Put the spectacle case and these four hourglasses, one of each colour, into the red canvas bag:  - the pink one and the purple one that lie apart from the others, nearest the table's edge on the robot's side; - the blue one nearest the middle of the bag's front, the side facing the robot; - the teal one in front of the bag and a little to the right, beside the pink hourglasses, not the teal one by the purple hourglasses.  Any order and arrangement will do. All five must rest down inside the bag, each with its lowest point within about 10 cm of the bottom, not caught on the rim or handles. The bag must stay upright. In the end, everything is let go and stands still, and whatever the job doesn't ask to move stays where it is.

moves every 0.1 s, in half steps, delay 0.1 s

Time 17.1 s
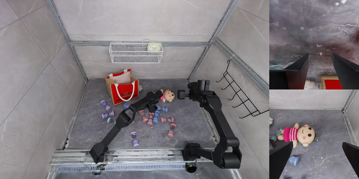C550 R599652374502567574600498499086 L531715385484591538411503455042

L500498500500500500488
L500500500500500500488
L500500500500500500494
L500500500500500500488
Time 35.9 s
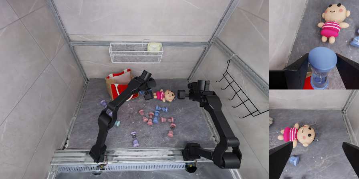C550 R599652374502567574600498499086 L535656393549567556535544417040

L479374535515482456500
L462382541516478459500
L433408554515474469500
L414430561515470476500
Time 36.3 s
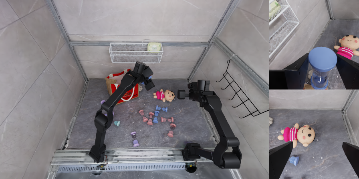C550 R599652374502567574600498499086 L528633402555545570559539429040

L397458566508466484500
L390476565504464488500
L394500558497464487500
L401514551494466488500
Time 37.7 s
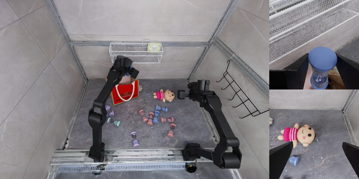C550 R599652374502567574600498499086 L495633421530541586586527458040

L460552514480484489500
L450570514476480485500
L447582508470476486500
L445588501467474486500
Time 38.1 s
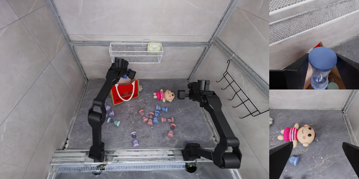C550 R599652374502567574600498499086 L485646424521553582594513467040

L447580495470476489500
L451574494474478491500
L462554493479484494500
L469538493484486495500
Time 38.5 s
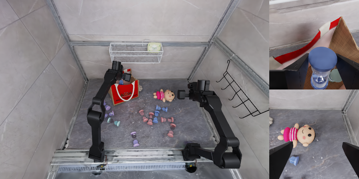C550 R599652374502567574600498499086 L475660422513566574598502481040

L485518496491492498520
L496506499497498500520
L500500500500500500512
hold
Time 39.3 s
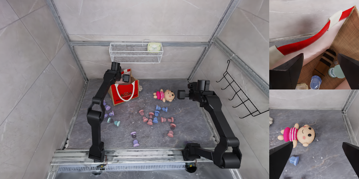C550 R599652374502567574600498499086 L474662421511569572599501484059

hold
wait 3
L517480498506506502500
L535462498512512504500
L564440488518522510500
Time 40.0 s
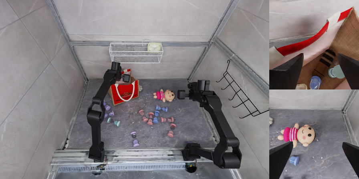C550 R599652374502567574600498499086 L475660421512568573598502482059

L582426482521528512500
L602436467519538521500
L611454456517546527500
L617486445512552536500
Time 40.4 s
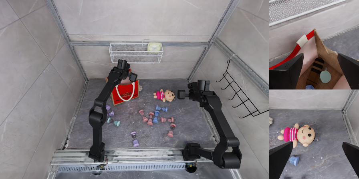C550 R599652374502567574600498499086 L496647415525559577589518457059

L615510438507554542500
L607532432505556548500
L601546427502558551500
L593558424501558550500
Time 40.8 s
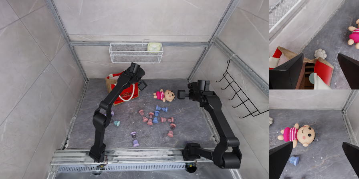C550 R599652374502567574600498499086 L519651401536565566555543428059

L586560420501560550500
L579562415502562551500
L576564410502564551500
L569564406505566548500
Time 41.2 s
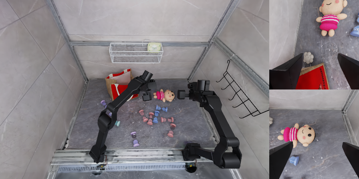C550 R599652374502567574600498499086 L535663384537578550502554416059

L563564404503570547500
L557558402505572545500
L554556399506572543500
L555550398508574538500
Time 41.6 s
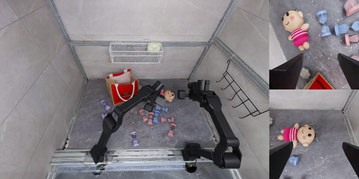C550 R599652374502567574600498499086 L547675363534588535446548431059

L555546398511574534500
L555542398512576530500
L555538401514578527500
L557542402514580524500
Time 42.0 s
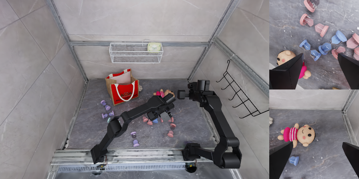C550 R599652374502567574600498499086 L558683342530592523410536474059

L558546403515580523500
L553548406515576520500
L549550411515570517500
L534538433510554513500
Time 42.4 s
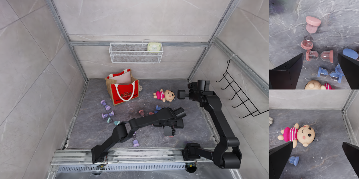C550 R599652374502567574600498499086 L568691325529594516406525522059

L522530451507540511500
L510514478502518504500
L503506493502506501500
hold
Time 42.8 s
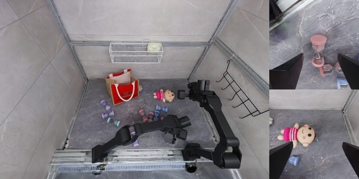C550 R599652374502567574600498499086 L571696316527595513412518545059

hold
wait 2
L506514502498500499500
L511530506500498497500
L515546510500496497500
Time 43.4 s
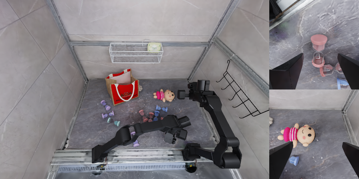C550 R599652374502567574600498499086 L572699317528595513412520544059

L515558510500494497500
L513558506
L512554502497498497500
L508540499
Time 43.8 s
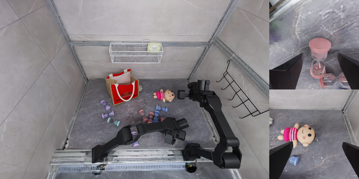C550 R599652374502567574600498499086 L575710318529595514411521541059

L507528498498502499500
L503514500500502500494
L500506500500502500494
L500502500500500500488
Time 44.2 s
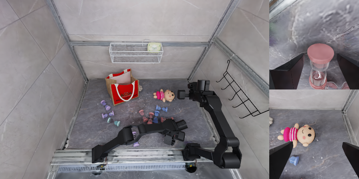C550 R599652374502567574600498499086 L575714318529595513412522542050

L500500500500500500488
L500498500500500500488
L500498500500500500488
L500500500500500500494
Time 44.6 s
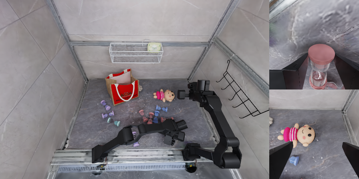C550 R599652374502567574600498499086 L575714318529595513412522542040

L501500498500500500488
L500500500500500500494
L500500500500500500494
L500500500500500500494
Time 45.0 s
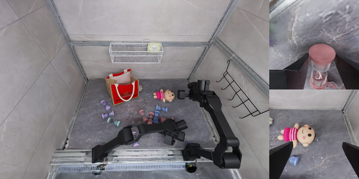C550 R599652374502567574600498499086 L575714318529595513412522542039

L500500500500500500504
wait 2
L498476499498502496500
L498452499496504492500
L491420514494500485500
L482402529494496482500
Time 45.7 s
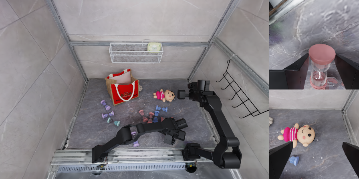C550 R599652374502567574600498499086 L575707318533594510413526542039

L460406555496480486500
L445420577495468491500
L434442593494456492500
L430454598495452493500
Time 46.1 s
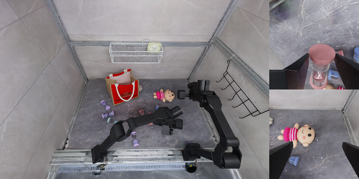C550 R599652374502567574600498499086 L566688333540591514410536524039

L432458602496448492500
L438456604497448487500
L448446605501450480500
L455434603506452474500
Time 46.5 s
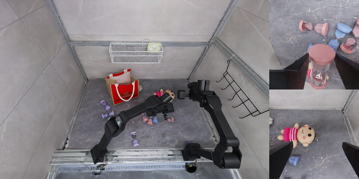C550 R599652374502567574600498499086 L554680354540588527411544490039

L460422599510456469500
L463416596511460468500
L460414591511462468500
L455414587512462466500
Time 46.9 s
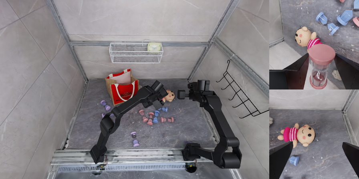C550 R599652374502567574600498499086 L547664374547576546428562470039

L447412584511460465500
L443412583509460464500
L434418581506456461500
L426424579504454457500
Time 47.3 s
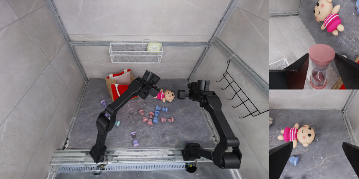C550 R599652374502567574600498499086 L536647391548560564457579457039

L413440576497450453500
L405452575492448450500
L406474568486448450500
L412488560484452451500
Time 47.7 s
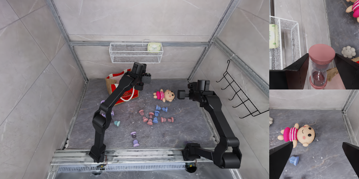C550 R599652374502567574600498499086 L517638407539549578503584446039

L435498542486464460500
L456502529490474471500
L479504514496486486500
L493500505498494496500
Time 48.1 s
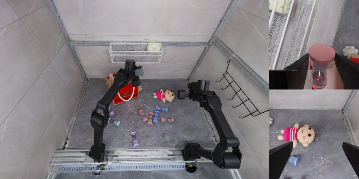C550 R599652374502567574600498499086 L507638413532548582531576443039

hold
L500496500
hold
hold
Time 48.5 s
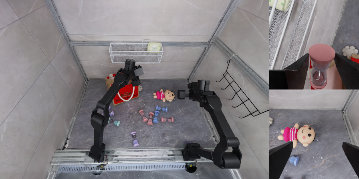C550 R599652374502567574600498499086 L508638413532548582531576443039

L482504509494492488500
L468508518491482477500
L450522526483470463500
L445534530477464455500
L443546529472460449500
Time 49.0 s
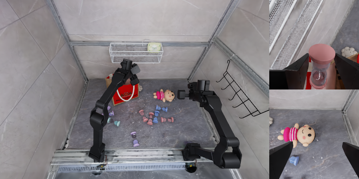C550 R599652374502567574600498499086 L499642418526550582557560445039

L442552527470456445500
L445560520470456445500
L446564515469456446500
L453562511469458452500
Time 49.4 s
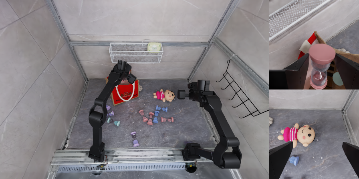C550 R599652374502567574600498499086 L487653422520559578589523460039

L458556507473462457500
L470542502480472468500
L480532499485480477500
L490514500493490489520
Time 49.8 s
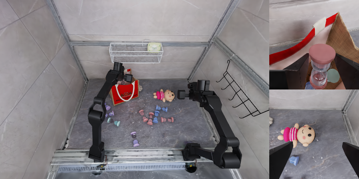C550 R599652374502567574600498499086 L479662423517566573598497480039

L497506500498496496520
L502502501500500500513
hold
hold
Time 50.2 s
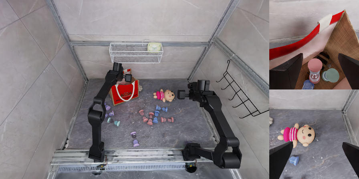C550 R599652374502567574600498499086 L479663423517566573598495482060

hold
hold
hold
hold
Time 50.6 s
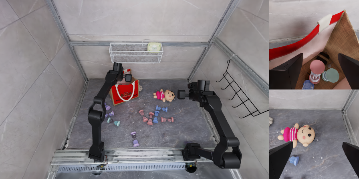C550 R599652374502567574600498499086 L479663423517566573598495482060

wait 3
L513482490501500493500
L528464481503502487500
L550444464504506480500
L565430452503508474500
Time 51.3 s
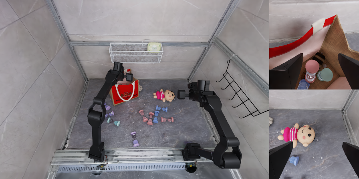C550 R599652374502567574600498499086 L484657419522564574597488481060

L578436432497512472500
L583446420493516471500
L584470409483518473500
L583486405478518477500
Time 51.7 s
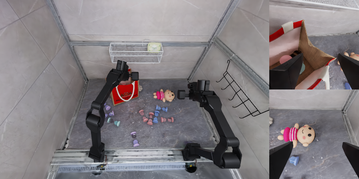C550 R599652374502567574600498499086 L501645404541561568591468473060

L572524402465516482500
L565548401459514487500
L549574405453510495500
L536586408450506501500
